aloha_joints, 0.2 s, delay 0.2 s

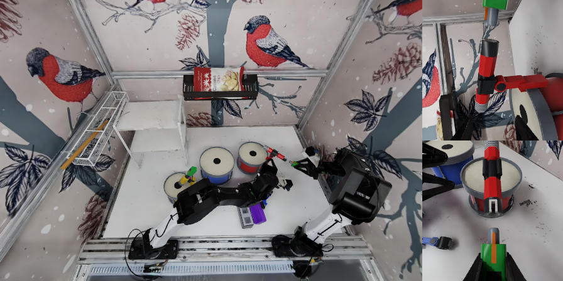R joints -36 99 71 -65 -57 -95, 322 -367 162, 46 70 -54, 84 -55 1, 24. L joints -69 131 90 31 -41 87, 324 -225 178, 89 -44 -15, -10 13 -99, 43. Camera -124 59 879, 65 -1 -76, -1 -100 0
[-1.199, 2.279, 1.565, 0.537, -0.724, 1.518, 0.46, -0.631, 1.723, 1.233, -1.130, -0.992, -1.656, 0.25]

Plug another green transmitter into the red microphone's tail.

[-1.220, 2.387, 1.602, 0.758, -0.677, 1.723, 0.46, -0.631, 1.723, 1.233, -1.130, -0.992, -1.656, 0.00]
